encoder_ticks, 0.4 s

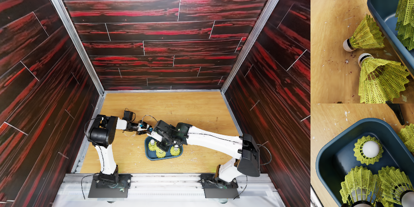R joints 63 92 76 -51 1 1, 169 29 164, 18 34 -92, 89 -46 0, 25. L joints -9 112 49 -2 64 84, 318 101 52, 4 -92 -40, -94 11 -34, 37. Camera -118 45 884, 63 2 -77, 0 -100 -2
2764,3092,2908,1473,2057,2058,25,1942,3326,2610,2031,2773,3001,37

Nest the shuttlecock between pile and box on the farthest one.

2770,3101,2803,1568,2055,2053,19,1893,3356,2600,2154,2745,2920,32
